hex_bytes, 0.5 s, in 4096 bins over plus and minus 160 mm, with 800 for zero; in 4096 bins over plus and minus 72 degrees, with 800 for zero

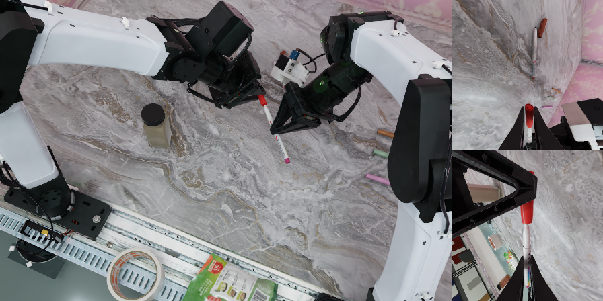R 98 616 345, -62 76 -20, 73 65 22, 9. L 63 617 427, 62 76 18, 73 -64 23, 12. Camera 703, 0 90 44, 100 0 0

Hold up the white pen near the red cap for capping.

8658018027FF8037FDFFF7FA81B8027F680B800FFF
